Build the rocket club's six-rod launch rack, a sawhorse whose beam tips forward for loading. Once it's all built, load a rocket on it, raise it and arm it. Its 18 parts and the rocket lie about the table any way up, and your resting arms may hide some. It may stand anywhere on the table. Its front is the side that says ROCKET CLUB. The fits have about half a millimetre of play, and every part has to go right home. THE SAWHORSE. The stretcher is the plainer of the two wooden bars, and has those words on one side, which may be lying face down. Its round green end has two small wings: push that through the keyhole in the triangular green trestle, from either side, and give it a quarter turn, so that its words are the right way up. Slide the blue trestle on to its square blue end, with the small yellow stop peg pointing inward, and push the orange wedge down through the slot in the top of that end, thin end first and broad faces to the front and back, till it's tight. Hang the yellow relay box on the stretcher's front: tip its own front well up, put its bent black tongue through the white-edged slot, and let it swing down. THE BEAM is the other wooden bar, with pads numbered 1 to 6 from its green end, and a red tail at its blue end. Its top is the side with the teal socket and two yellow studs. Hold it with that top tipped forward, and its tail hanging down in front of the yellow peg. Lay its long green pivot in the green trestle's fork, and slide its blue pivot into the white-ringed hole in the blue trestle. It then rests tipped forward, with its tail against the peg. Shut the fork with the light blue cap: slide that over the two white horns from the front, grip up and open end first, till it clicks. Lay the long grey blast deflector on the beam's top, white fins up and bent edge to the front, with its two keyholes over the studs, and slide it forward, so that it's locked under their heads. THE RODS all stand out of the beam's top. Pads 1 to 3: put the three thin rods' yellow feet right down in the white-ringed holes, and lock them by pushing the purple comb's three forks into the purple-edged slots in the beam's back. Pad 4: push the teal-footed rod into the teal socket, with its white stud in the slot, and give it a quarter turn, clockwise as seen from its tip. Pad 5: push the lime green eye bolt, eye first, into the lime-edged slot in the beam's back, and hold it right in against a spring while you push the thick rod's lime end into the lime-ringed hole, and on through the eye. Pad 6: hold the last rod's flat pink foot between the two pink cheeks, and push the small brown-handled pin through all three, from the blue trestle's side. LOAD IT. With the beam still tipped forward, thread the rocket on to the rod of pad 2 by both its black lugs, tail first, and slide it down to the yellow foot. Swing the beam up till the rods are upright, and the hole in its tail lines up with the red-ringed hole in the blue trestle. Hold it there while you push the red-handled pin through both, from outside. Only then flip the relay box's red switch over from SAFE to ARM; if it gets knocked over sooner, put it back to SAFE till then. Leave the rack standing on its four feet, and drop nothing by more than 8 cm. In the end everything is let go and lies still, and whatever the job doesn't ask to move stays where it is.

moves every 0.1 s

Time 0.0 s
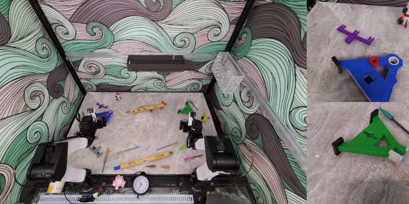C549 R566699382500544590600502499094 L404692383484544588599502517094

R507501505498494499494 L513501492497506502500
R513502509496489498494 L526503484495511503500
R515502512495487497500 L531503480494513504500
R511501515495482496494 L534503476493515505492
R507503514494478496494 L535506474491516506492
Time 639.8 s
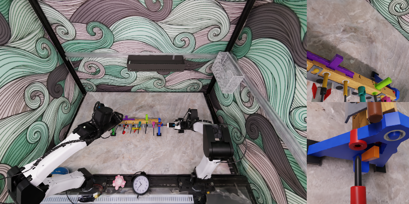C549 R531701374424556533500449586013 L453660364525559577575438524037

L493454516516493474500
L492452514516494474500
L491449512517495474500
L489447510518496474500
L487446507519497474500
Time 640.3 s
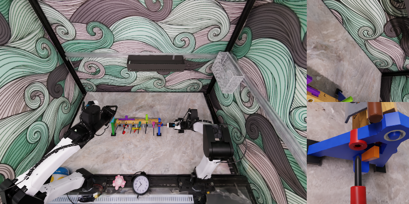C549 R531701374424556533500449586013 L447646369530538588552416519037

L486444504520497475500
L485447501520499476500
L485451499519501477500
L485467501515504478500
L486480504511506479500
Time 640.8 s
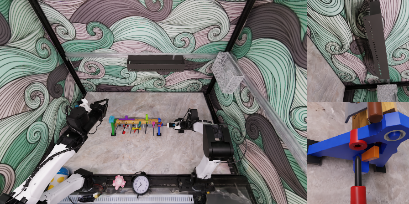C549 R531701374424556533499449586013 L438633371531512594524403504037

L489500507506510481500
L492512509502513482500
L498511508502513486500
L500514503501514487500
L499514498501514487500
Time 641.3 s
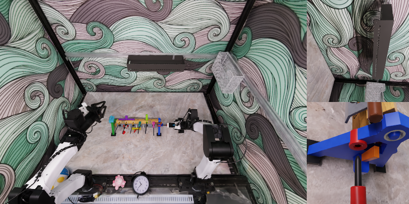C549 R531701374424556533499449586013 L431644375539511591506401509037

L494518496500514488500
L495522492498514487500
L499524487497515487500
L502519485498514488500
L506520484497514488500
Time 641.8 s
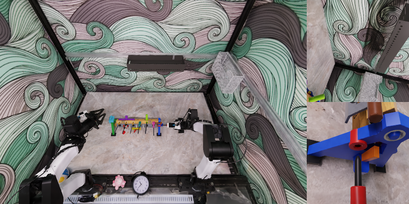C549 R531701374424556533499449586013 L427660372550514585491403521037

L509522484497514488500
L510523484497513488500
L513524482496513489494
L516521481497512489494
L517518481498511490500
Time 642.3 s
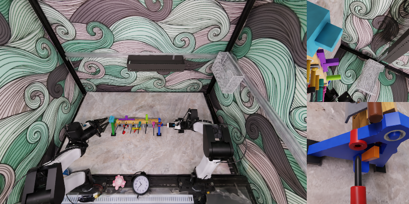C549 R531701374424556533499449586013 L430674367561517577481408535032

L514511485500509493500
L512505486501508494500
L511501486502507495500
L512503485501507495500
L511504486500506495500
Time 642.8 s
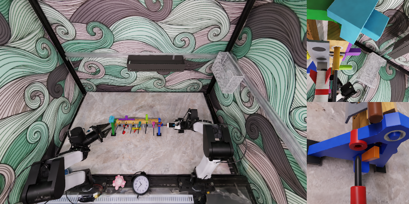C549 R531701374424556533499449586013 L434682361568517572475413543032

L510502489501506496500
L508500491502505497500
L508499492502505497500
L508499492502505497500
L507499492502505497500
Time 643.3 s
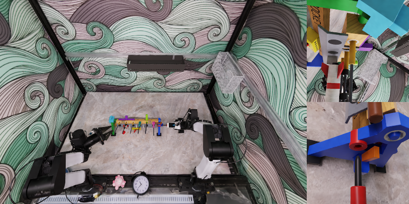C549 R531701374424556533499449586013 L436685358570516569473416547032

L507499492502505498500
L506497493503504498500
L505495495503504499500
L504495496503503499500
L504494497503503499500
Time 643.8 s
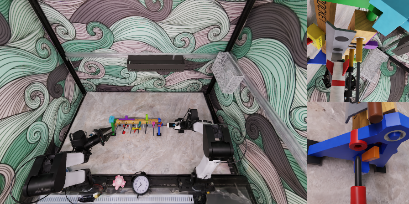C549 R531701374424556533499449586013 L436686357571516568473417548032

L504494497503503499500
L504494497503503500500
L503495497503502500500
L502497498
L501497499
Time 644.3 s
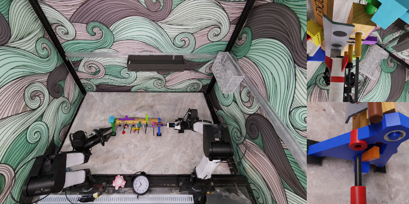C549 R531701374424556533499449586013 L437685356573514567473416547032

L500498500
hold
hold
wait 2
L503501502501500500500
L507502504502501500500
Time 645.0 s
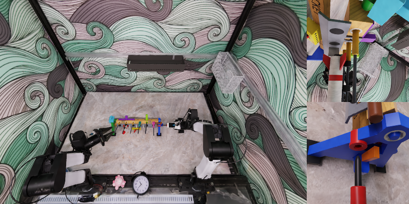C549 R531701374424556533499449586013 L438684356574513566474415546032

L506503504
L502503504
L503501508
L508502512
L506503511
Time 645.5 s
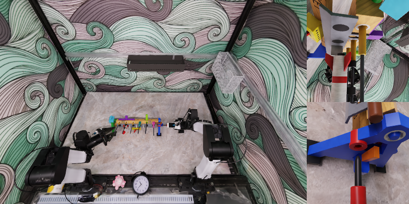C549 R531701374424556533499449586013 L442686357576513564475415547032

L505500515500496500500
L503497517502496500500
L505497518502496500500
L502498515501496500500
L501496515502496500485
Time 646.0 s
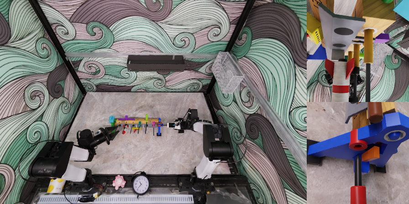C549 R531701374424556533499449586013 L445687359576513564475416547032

L501497515502497500485
L503498515501497500492
L504499514
L503498512
L500499511501497501500
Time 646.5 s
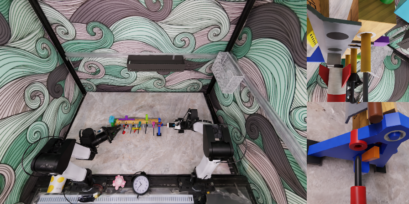C549 R531701374424556533499449586013 L447687361576513564475415547018

L498498510501497501500
L497499509
L498499508
L498500508
L498500506
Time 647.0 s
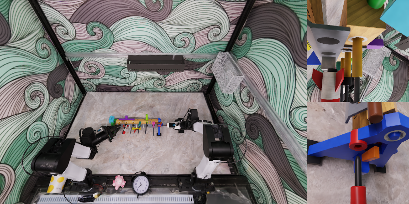C549 R531701374424556533499449586013 L447686363575512565474415545018

L499502504
L499502501
L500502501
hold
hold
hold
